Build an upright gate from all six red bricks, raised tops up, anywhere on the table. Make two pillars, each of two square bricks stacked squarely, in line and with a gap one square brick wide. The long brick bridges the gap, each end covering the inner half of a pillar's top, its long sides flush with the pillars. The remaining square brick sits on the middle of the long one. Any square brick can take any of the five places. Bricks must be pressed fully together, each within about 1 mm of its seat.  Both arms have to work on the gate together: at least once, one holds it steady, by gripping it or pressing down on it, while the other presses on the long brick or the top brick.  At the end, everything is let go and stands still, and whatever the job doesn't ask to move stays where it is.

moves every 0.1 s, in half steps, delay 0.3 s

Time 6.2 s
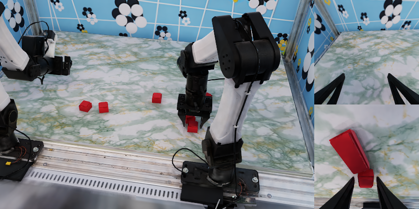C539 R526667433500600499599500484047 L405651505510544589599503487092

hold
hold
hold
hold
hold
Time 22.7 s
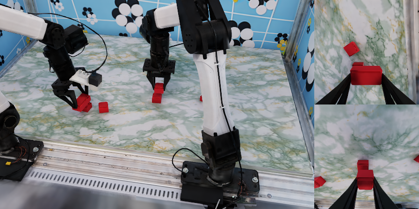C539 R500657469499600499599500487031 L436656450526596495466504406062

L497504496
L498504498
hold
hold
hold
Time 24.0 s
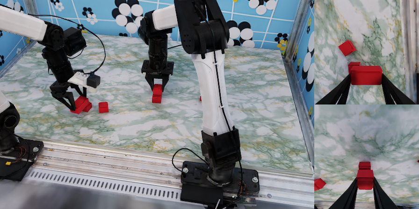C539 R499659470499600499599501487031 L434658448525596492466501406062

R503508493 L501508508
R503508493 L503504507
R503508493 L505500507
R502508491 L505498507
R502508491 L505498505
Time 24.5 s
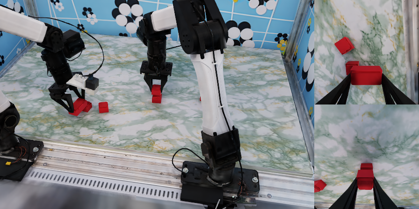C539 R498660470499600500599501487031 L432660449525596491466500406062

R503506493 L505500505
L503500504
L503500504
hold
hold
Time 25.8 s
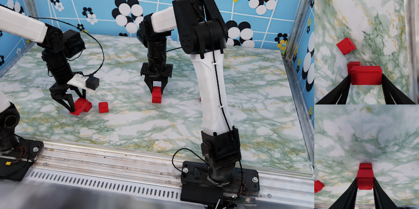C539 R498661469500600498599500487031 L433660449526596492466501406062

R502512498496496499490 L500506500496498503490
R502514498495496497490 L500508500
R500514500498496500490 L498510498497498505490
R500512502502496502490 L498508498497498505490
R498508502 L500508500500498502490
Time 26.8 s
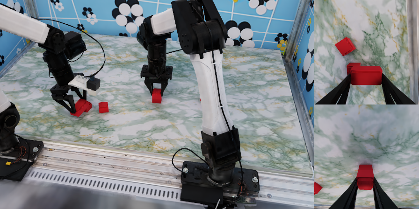C539 R498663469500600498599500487031 L433661449526596491467500406062

R500506500 L498508500
R500506500 L498508500
R500506500 L498506500
R500506500 L496506501
R500506500 L496506501
R500506500 L498506500
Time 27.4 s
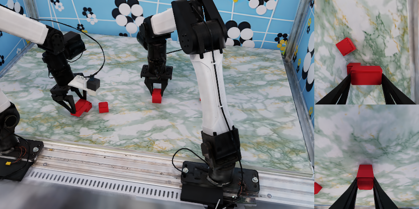C539 R498663469500600498599500487031 L433662449527596492467501406062

R500506500 L498506500
R500506500 L496506501
R500506500 L496506501
R500502500 L496500501
R500498500 L496494501
R500498500502496502520 L498464502500494502490
R500498500502496500520 L498436502500490502490
R500498500502496500518 L501434504502492502490
R499494504 L521426504504480499490
R499492504 L536432497500466502490
R501488504 L560444493498456502490
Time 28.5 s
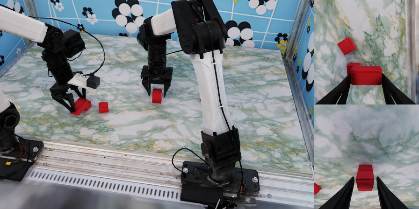C539 R498664469500600498599500487049 L434658450527596492470501405062

R501484504 L575452498500448502490
R499482504 L554466504502456502490
R499468504 L553480510502452502490
R499454504 L558490515504450501490
R501438506502502502500 L556498518506452501490
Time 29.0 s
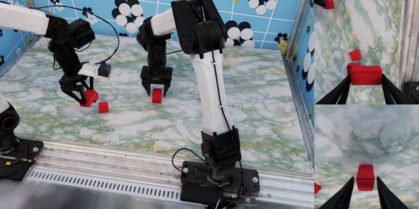C539 R498664468500600498599500488049 L444650447528596496486500401062

R503426506502506502500 L551500521507456497490
R533424502502518502500 L532498527509464496490
R561424499502530502500 L521500525509472496490
R558436495502528502500 L512500520508482499490
R573452498502530502500 L507500515506490499490
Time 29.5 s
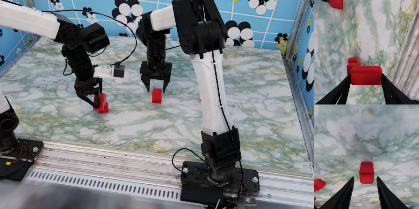C539 R498659469500600497599500487049 L452652446525597500510498401062

R578470495502528500500 L504498511506494501490
R588480491500528500500 L504496511506496501490
R597484494502528500508 L502496510506498501490
R595484498504528501508 L502496510
R592484501506526501500 L503494507
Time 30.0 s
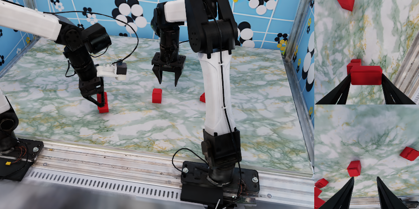C539 R510653470499600498596500472049 L454652448526596504519498402062

R560482505508516500500 L503494506
R552486506508514500500 L503494504
R548488507508512500500 L503494504
R552488504508514500500 L505494503
R552486504508514500500 L505494503
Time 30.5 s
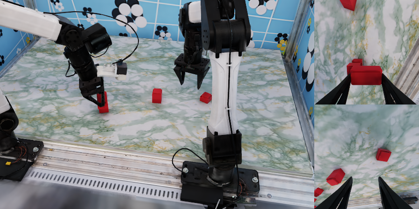C539 R527654468499600496589499455056 L453652448525597506520501402062

R544484506508512500500 L505494503
R528482507508506500500 L505494503
R522484506508506500500 L504496501
R521486504508508500500
R523488502506510501500
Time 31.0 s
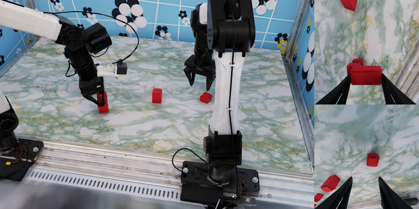C539 R535655468499600496585499447056 L453652449525596506520501402062

R525488501506512501500
R521488504506512501500
R517490503506514501500
R513490504506514501500
R509490502506512501500
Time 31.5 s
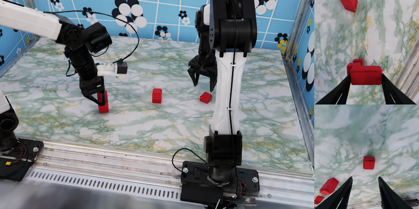C539 R539656469499600496583499444056 L454652449526596507520501402062

R507486503506510501500
R507486503506508501500
R507484503506506501500
R507484503506506501500
R505484503504504499500
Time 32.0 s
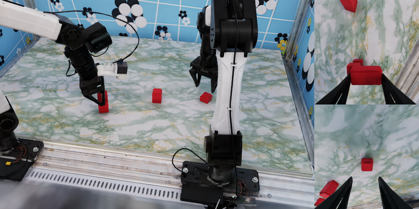C539 R540657469499600497581499441056 L454652449526596507520501402062

R502488502
R500492502
R500496500
hold
hold
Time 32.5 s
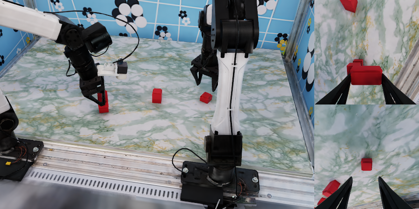C539 R540656469499600499579500439056 L454652449526596507520501402062

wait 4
R500496502
R501496504
hold
hold
hold
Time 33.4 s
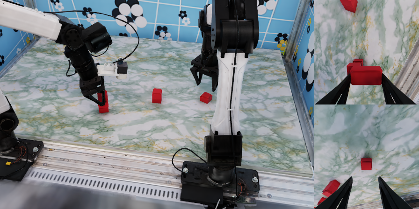C539 R540655469499600499579500439056 L454652449526596507520501402062

hold
R504512499 L499512496
R506520501 L497524494
R504536501 L497524494
R504548499 L490524492
R504554497 L490518492
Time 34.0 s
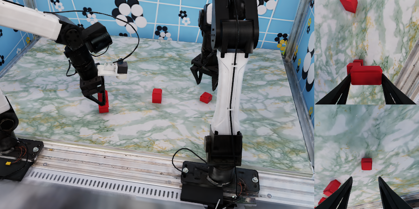C539 R540655469499600499579500439056 L454652449527596507520502402062

R504548499 L488518492
R504546501 L488518492
R504548499 L488518490497500505490
R505554495 L488516492
R504556491494500501500 L493510495
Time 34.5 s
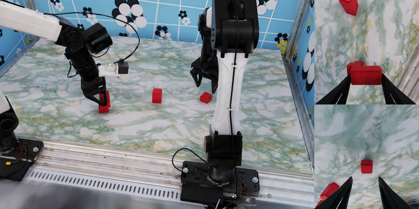C539 R540658469499600501579501439056 L455653449528596508520502402062

R504550491494500501500 L498504498
R503546493494500501491
R503544495494500501491
R503544493494500501494
R502542491492500501500
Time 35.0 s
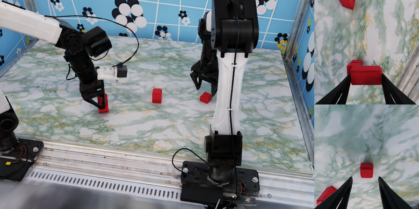C539 R541661469499600502579502439055 L454655448526596507520501402062

R502538489492500501500
R502536491492500501500
R502534491492500501500
R502534489492500501500
R500530490492498501500
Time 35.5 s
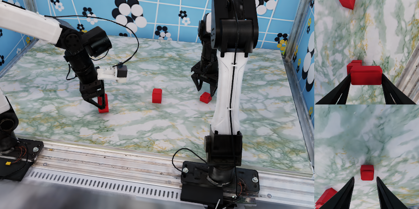C539 R541663470499600502579502439048 L454655448526596507520501402062

R499518492
R498506500
hold
hold
hold
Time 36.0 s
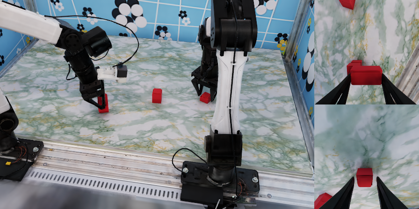C539 R541667469499600499579500439048 L454655448526596507520501402062

hold
L498502500498498500490
hold
L498506500
L498508498498498502490
L498510498497498505490
L498512498
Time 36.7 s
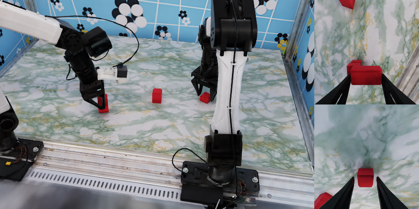C539 R541667469498600499579501439048 L454655448526596506520501402062

L498510498
L496512499497500505490
L498512498500500502490
L498508500504500497490
L498506500
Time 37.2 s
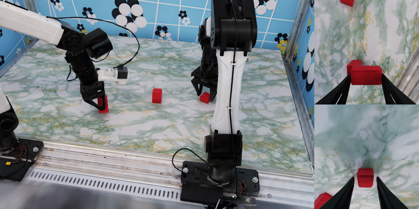C539 R541667469498600499579501439048 L454656448525597506521500402062

L496506499
L495506497
L495506497
L493506497
L493506497
